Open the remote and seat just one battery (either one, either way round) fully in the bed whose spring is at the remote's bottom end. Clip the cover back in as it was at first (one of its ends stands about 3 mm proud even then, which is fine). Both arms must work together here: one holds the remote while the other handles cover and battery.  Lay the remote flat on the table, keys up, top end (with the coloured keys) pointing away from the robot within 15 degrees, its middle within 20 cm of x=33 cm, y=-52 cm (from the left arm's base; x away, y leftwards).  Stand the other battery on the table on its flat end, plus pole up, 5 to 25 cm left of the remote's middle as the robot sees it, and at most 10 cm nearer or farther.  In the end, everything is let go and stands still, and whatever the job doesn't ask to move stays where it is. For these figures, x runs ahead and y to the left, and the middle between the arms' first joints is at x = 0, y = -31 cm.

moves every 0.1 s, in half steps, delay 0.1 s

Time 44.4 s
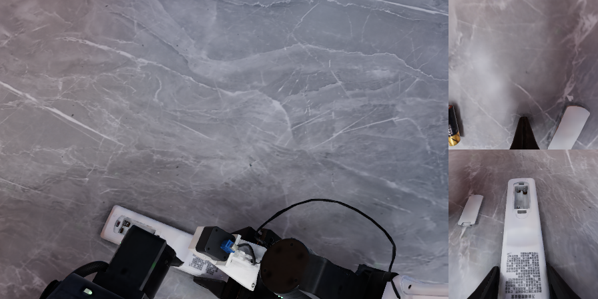C571 R493692276424559528538505592048 L462693254478598502505499600000

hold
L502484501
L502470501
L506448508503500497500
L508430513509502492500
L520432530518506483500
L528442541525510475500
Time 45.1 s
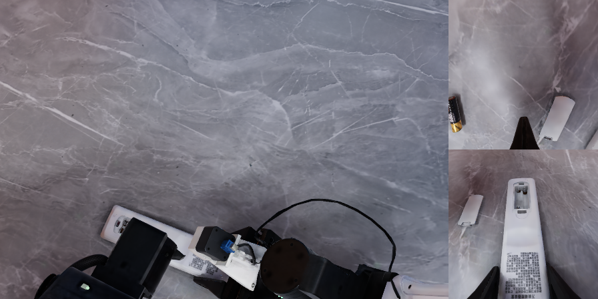C571 R493692276424559528538505592048 L463686257480598506506495600000

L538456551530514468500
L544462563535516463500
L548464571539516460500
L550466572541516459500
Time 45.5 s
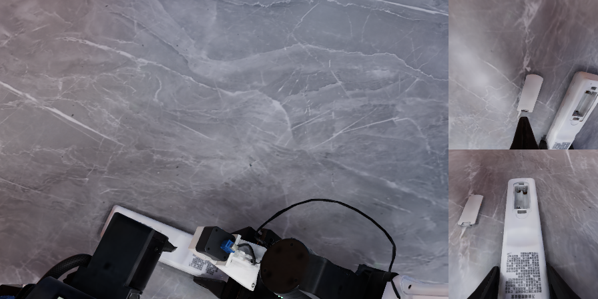C571 R493692276424559528538505592048 L467682263492598518510483598000

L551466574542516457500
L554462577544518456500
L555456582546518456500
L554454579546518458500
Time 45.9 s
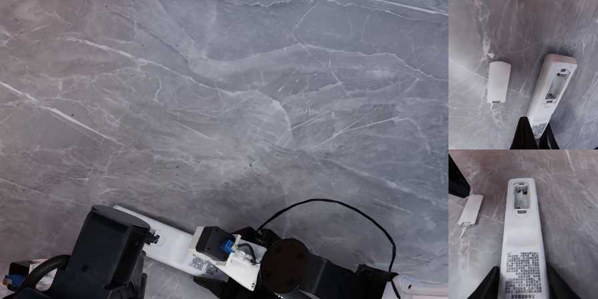C571 R493692276424559528538505592048 L473680272512593534512465593000

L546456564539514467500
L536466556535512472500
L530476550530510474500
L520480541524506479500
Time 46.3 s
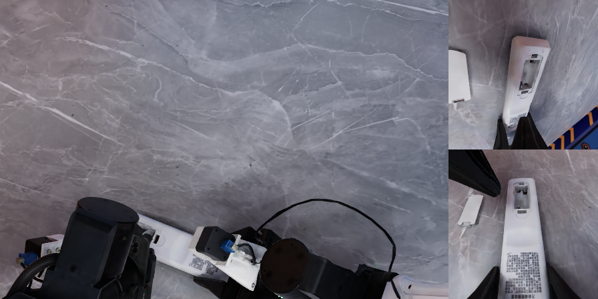C571 R493692276424559528538505592048 L478678279524587544512452587000

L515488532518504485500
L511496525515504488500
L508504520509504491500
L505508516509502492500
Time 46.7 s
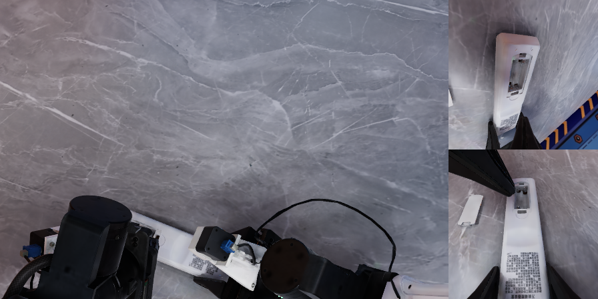C571 R493692276424559528538505592048 L478680281527584546511449586000

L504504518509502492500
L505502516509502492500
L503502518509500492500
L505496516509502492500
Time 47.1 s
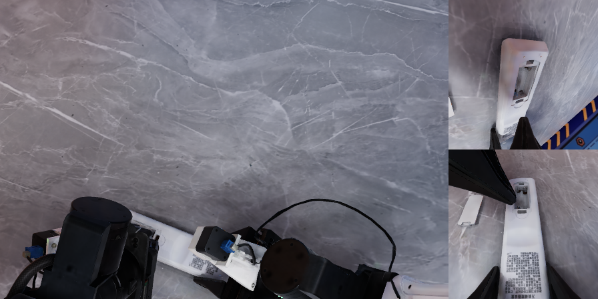C571 R493692276424559528538505592048 L478682281527585546511450586000

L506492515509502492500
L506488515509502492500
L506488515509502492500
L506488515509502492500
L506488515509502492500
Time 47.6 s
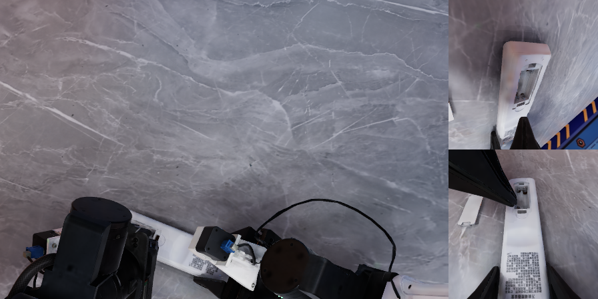C571 R493692276424559528538505592048 L478683281527584546510450586000

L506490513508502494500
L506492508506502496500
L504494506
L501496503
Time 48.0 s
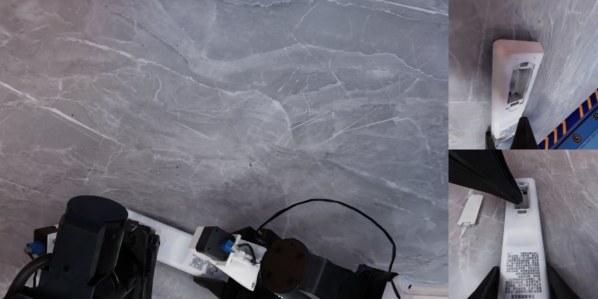C571 R493692276424559528538505592048 L479682283530582548510447584000

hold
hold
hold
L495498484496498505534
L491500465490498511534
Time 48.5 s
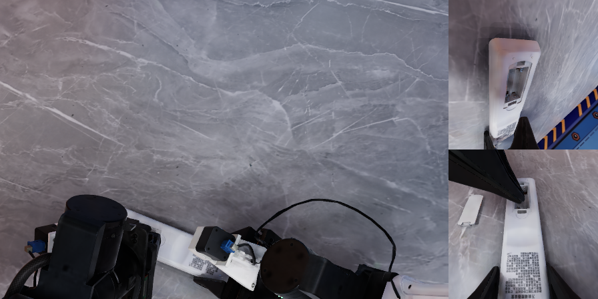C571 R493692276424559528538505592048 L479682283530582549510446584010

L481500437483498520523
L474496415478496528500
L474496415478496528500
L470502408473494531500
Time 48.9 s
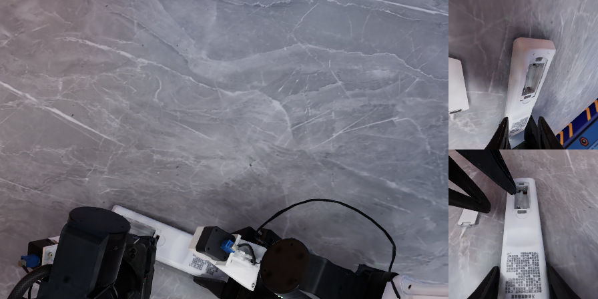C571 R493692276424559528538505592048 L478680275524587543515453587033

L462508401470492534500
L462510407472490533500
L459506402471490535500
L454504398469490536500
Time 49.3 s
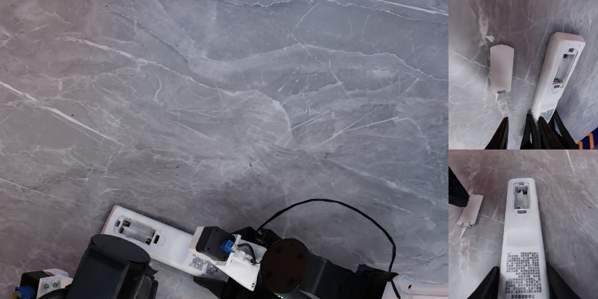C571 R493692276424559528538505592048 L475681263513593534519464591033

L456504405471490535500
L455502401471490537500
L455500403473490537500
L454498404473490537500
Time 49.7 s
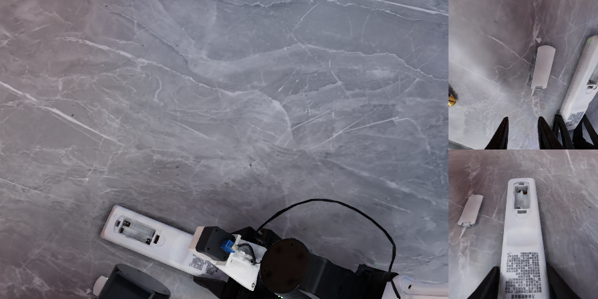C571 R493692276424559528538505592048 L473682252502597523522477595033

L453498415476490534500
L455498428479490531500
L458498437482490528500
L460498444485492527500
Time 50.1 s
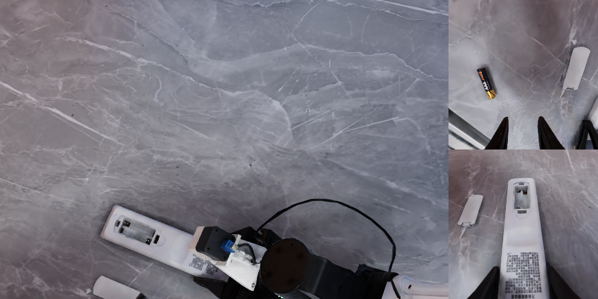C571 R493692276424559528538505592048 L470682242491599513523489597033

L462498449485492525500
L464498456488494523500
L464504463489496520500
L464510469489496520500
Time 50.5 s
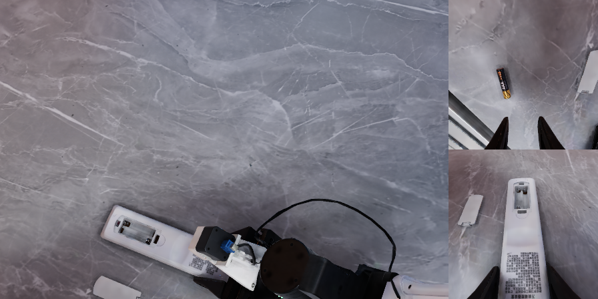C571 R493692276424559528538505592048 L469683239487599510522493597033

L465512471490498518500
L470510477492498516500
L471508480492498516500
L474506483495498515500
